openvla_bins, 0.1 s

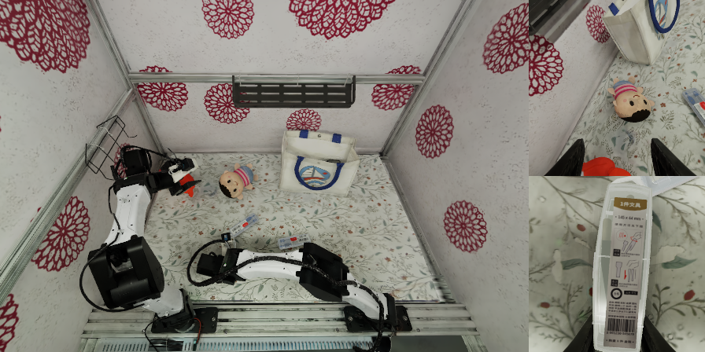R -118 327 861, -11 26 96, 97 -17 16, 38. L -244 -9 811, 63 -20 75, 43 90 -13, 58. Camera 886, 0 -64 -77

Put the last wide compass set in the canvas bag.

127 123 122 128 128 128 0 132 133 131 123 126 126 161
